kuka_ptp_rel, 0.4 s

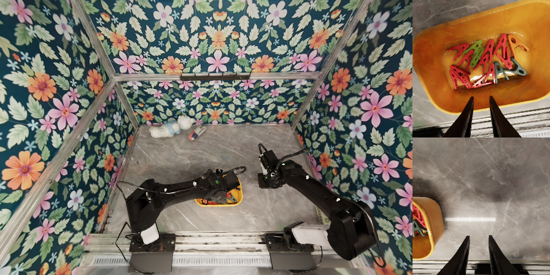R joints 21 76 51 -55 4 21, 238 -228 106, 19 0 -98, 0 -100 0, 31. L joints -64 98 69 -53 -11 -49, 183 21 93, 22 -3 -97, -22 -97 -2, 25. Camera -109 54 904, 63 1 -77, 0 -100 -1

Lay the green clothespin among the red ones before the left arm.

R: GRIP(30.1)
L: PTP_REL {A1 6.59, A2 -3.67, A3 -5.52, A4 8.33, A5 4.41, A6 21.54}
L: GRIP(26.0)
